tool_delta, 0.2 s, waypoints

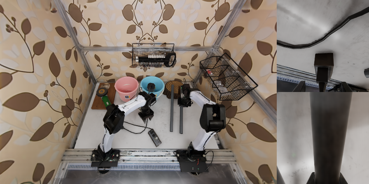R 380 808 501, 7 99 16, 98 -3 -21, 25. L 64 780 349, 15 95 -28, 87 1 49, 46. Camera 888, 0 77 63, 100 1 0

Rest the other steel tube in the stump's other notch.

R502492496504502497475 L500500500500500500501
